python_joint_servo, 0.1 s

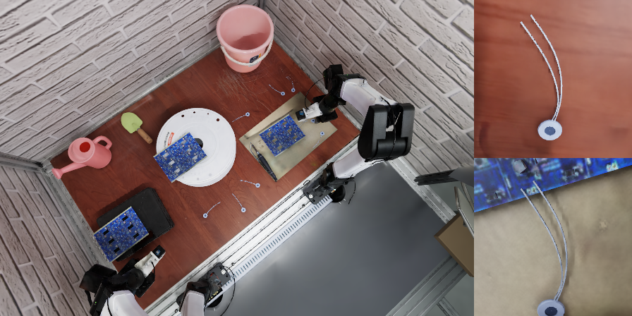R joints -35 95 57 -53 -5 -104, 227 -447 41, 1 9 -100, 93 -37 -2, 29. L joints 33 79 46 -56 0 112, 179 418 57, 1 0 -100, -98 -18 -1, 36. Camera 145 41 918, 17 -14 -98, -63 -78 0
right.servo_j([-0.603, 1.660, 0.994, -0.932, -0.091, -1.808])
right.gripper.move(0.029)
left.servo_j([0.574, 1.378, 0.796, -0.974, 0.001, 1.954])
left.gripper.move(0.036)

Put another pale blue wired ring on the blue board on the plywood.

right.servo_j([-0.611, 1.626, 1.002, -0.971, -0.088, -1.607])
right.gripper.move(0.036)
